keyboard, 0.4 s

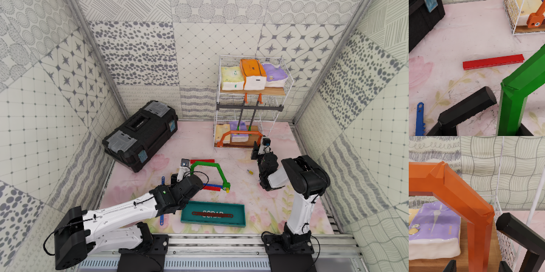R 309 772 577, 5 8 100, 100 1 -5, 39. L -72 723 358, 5 57 82, 100 4 -9, 61. Camera 894, 1 78 63, 100 -1 0

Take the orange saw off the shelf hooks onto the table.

L> x41
